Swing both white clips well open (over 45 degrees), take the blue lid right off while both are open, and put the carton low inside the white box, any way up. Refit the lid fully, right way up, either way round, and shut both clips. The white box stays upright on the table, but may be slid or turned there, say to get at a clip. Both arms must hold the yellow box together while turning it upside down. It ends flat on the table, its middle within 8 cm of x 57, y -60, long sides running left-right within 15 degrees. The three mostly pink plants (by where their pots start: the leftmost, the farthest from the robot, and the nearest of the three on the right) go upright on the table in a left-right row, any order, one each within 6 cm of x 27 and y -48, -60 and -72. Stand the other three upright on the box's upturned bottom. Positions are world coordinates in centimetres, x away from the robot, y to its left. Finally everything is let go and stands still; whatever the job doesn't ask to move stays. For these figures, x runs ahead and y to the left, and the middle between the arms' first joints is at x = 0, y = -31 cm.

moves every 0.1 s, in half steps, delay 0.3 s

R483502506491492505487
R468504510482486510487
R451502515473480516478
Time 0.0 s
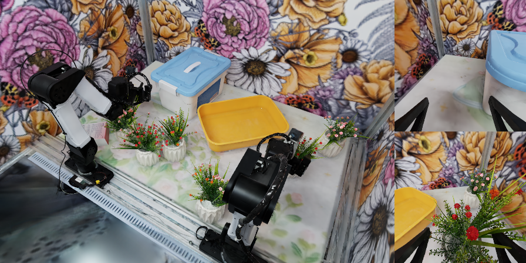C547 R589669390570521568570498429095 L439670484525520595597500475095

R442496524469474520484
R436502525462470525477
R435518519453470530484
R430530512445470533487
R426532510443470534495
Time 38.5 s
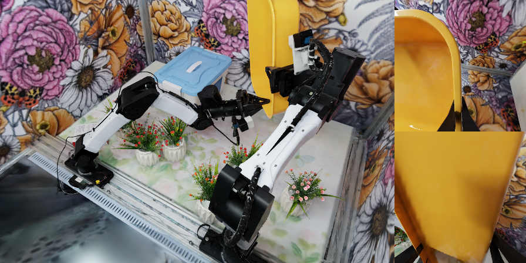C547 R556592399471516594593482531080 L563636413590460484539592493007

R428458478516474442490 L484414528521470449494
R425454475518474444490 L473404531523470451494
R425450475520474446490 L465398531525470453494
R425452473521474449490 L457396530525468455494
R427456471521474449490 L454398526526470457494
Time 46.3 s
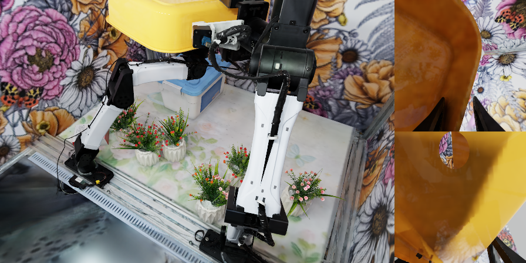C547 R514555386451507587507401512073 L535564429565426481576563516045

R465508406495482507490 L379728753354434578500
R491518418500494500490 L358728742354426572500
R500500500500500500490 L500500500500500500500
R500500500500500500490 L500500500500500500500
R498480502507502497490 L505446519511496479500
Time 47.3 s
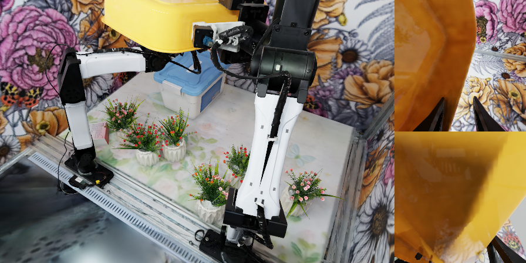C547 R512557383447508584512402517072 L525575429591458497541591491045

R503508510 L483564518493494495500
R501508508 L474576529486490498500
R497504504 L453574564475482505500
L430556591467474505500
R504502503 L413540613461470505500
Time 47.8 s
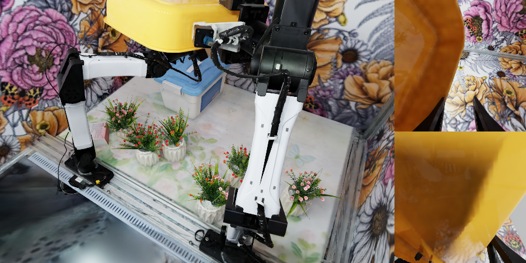C547 R513557385447509584512402518072 L526588431593464499536593489045

R504502503 L415544615457468506500
R504502503 L423562612452470509500
R504502503 L431582613449470515500
R504502503 L433590614449470517500
R504502503 L433588614449470517500
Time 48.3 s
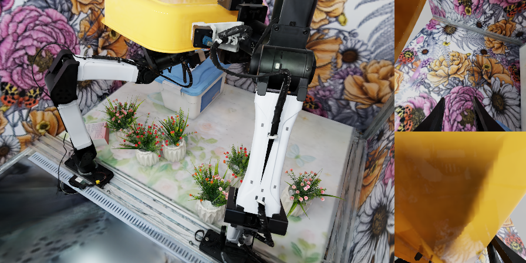C547 R512557384446509584512402518072 L514605451595480525526593474045

R523518509498510500490 L430586605449472517500
R542534516496520497490 L432588597447472517500
R575558525497534495490 L418580553444472512500
R599566530499546492490 L405570513442474508500
R613566530504552488490 L388558466441472502500
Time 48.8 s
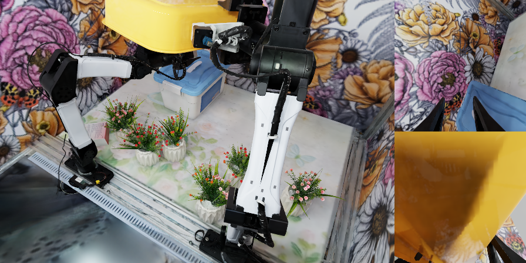C547 R514560385448512584513403521072 L500626473588510547517585450045

R615560532506554485490 L371544439442470498500
R617556533509554481490 L366536430444466494500
R619554533509554481490 L368542433445462492500
R621552531509556479490 L370558433445458492500
R623550530509556479490 L372566433445456492500
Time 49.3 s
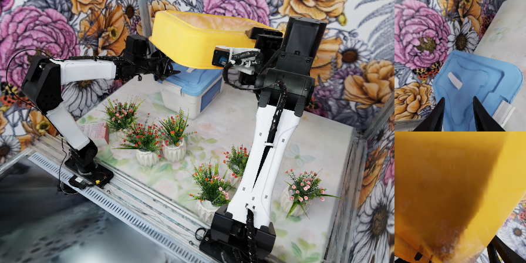C547 R533580391475521595517405525072 L478639468576538553520564426045

R623546528509558479490 L372566433447452490500
R626544526511558477490 L372564435449448489500
R628540524511560477490 L372564433453442487500
R630536525512560475490 L372566433456438486500
R628534524514560476490 L374568432458432484500
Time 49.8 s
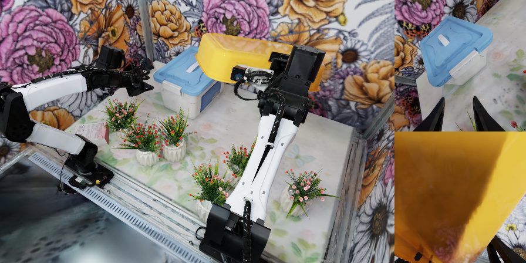C547 R555599398508528596518405527072 L451650452560556557542539418045

R629538528514558476490 L372568433460426484500
R622548525511554477490 L376568434460418482500
R614548522511552479490 L376568436462412482500
R600546518513546480490 L385566441464406481500
R591544517517540480490 L389564444464402483500
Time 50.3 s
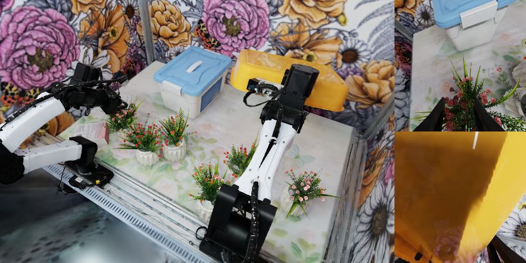C547 R575617404539531587517405526072 L425660437539567563574518435045

R575548515519534480490 L400556449470402482500
R565552513519528482490 L405550456474400482500
R549556511520520485490 L422540465482410483500
R539558512520516485490 L433534472488418486500
R531554510522512485490 L452524485493434489500
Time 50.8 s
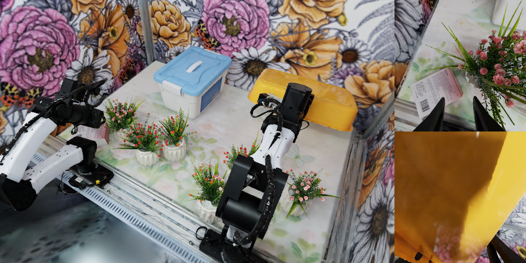C547 R588639408556533576518405527072 L403671424508579560599503483045

R527516508522510485490 L470514498501454490500
R522476503524508485490 L485506508505472493500
R520444501524508485490 L494500515509484493500
R518438499524508485490 L499498518509488495500
R517452494520508489490 L501498520511492495500
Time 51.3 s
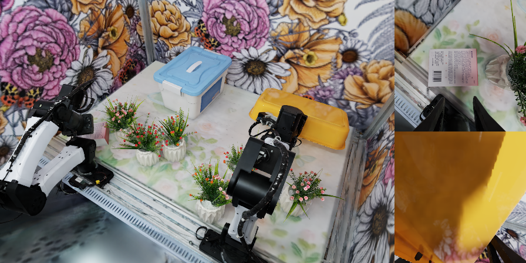C547 R591659410559534573518406529072 L394676418490585552598500518045

R515460494516508490490 L503498521509494495500
R513466494513506492490 L501496520509492495500
R507474493511504495490 L503492519509494495500
R503482494507502497490 L506494515507498497500
R499490496 L503498508
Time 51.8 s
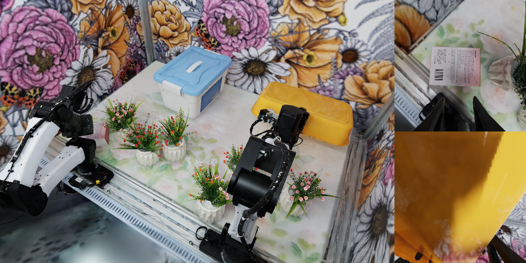C547 R593653411562525574514403521072 L393677418488585552597499523045

R498490498
R498492500
R498496500
hold
hold
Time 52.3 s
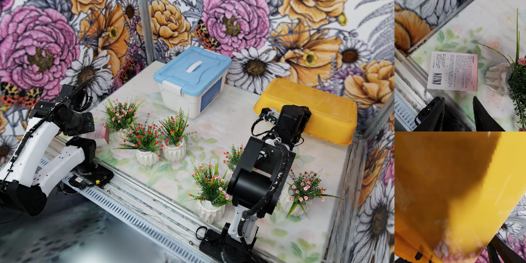C547 R594651410563522574513402518072 L394676420490583555597496524045

hold
hold
R499522504
R499542506
R501570510502498500490
R502598514
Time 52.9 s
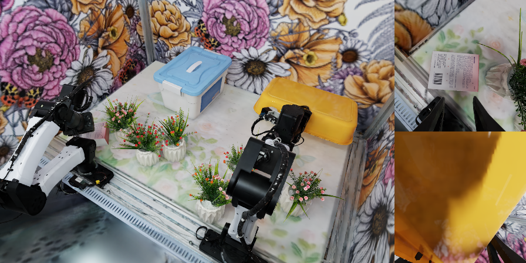C547 R594651410563521574513402517072 L394676420489583555597497524045

R503614519
R502610516
R502582516
R500558514508498497490
R500544512511498495490
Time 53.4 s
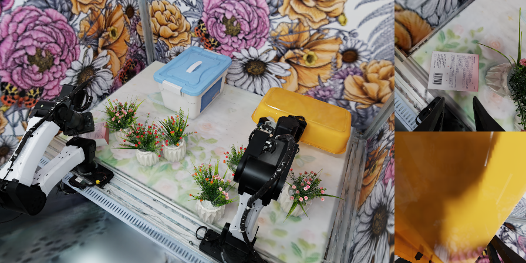C547 R594670411563524574514403520072 L394676420489583555597497524045

R499542510508498497490
R497542508
R495540505
R495538503
R495538503
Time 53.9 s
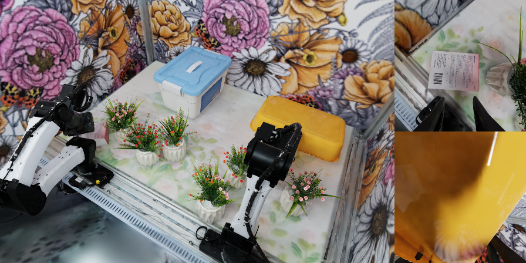C547 R595677412563520575513402516072 L394676420489583554597497524045

R494536501
R494534501
R494530501
R496530501
R494532501493498503490
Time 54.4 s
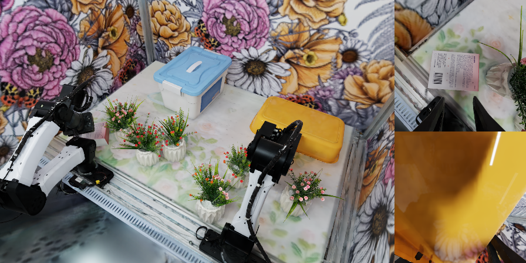C547 R595679412563518575512402514072 L394676420489583554597497524045

R494534501493498503490
R494530501493498503490
R496520501
R498506502
hold
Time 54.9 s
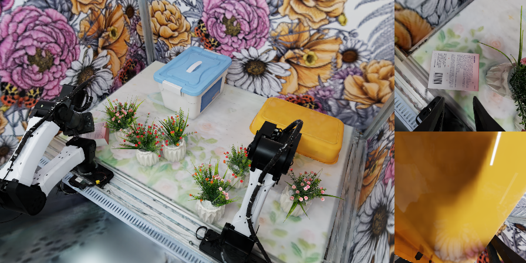C547 R595682412563520575513402515072 L394676420489583554597497524045

hold
R500504500500500500504
R500510500
R500508500500500500514
R500506500500500500510
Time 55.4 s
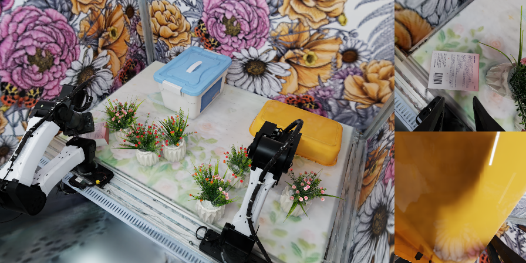C547 R594683412563520575513402516072 L394676420489583554597497524045

R498506500495494503510
R496516497489486507500
R494522499485480508509
R495524495480476509507
R494524497478478511505
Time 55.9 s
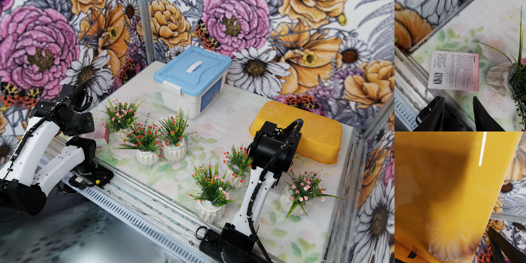C547 R594681413562516577511401512086 L394676420489583554597497524045

R492524499476478513500
R490530501474482514500
R490534503471484516500
R492538501469488516500
R492540499469490516500
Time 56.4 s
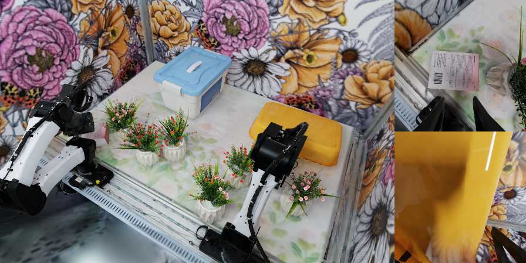C547 R595683412553523582513403519094 L394676420489583554597497524045

R495540495469490516500
R495540493469490518500
R495538491469492518500
R495536491471492516500
R493528491476494513500
